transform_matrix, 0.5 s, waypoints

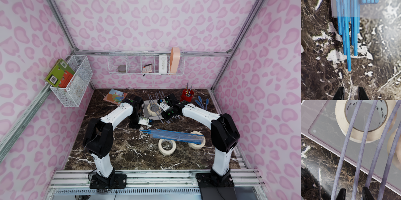R 392 -39 99, 33 32 -89, 66 -75 -2, 20. L 302 145 99, -3 -14 -99, -99 16 1, 18. Camera -104 70 871, 64 -1 -77, -1 -100 0
right matrix: 0.672 0.662 0.332 0.392 0.582 -0.749 0.316 -0.039 0.458 -0.019 -0.889 0.099; gripper: 0.020
left matrix: -0.155 -0.987 -0.031 0.302 -0.977 0.158 -0.141 0.145 0.144 0.008 -0.989 0.099; gripper: 0.018

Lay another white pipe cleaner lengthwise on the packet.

right matrix: 0.772 0.472 0.426 0.439 0.412 -0.882 0.231 0.010 0.485 -0.003 -0.875 0.106
left matrix: -0.154 -0.988 -0.031 0.302 -0.978 0.157 -0.140 0.146 0.143 0.009 -0.990 0.099
